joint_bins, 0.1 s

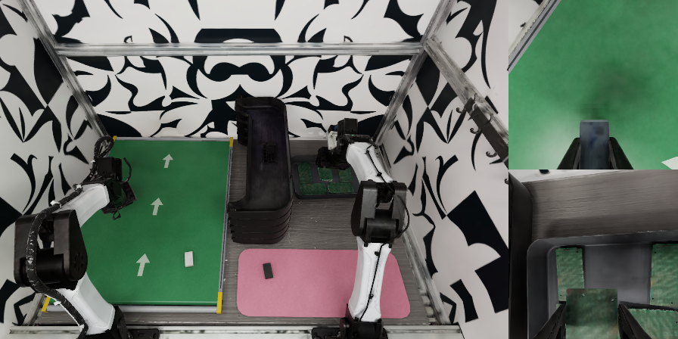R joints -3 130 112 -46 -11 1, 552 -307 97, 45 16 -88, 1 -99 -17, 47. L joints 9 103 66 -26 -13 -23, 408 396 69, 38 27 -88, 56 -83 -1, 22. Camera -104 -43 911, 61 -1 -79, -1 -100 1

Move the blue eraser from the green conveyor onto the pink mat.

128 116 111 139 123 134 101 121 121 122 124 125 120 41
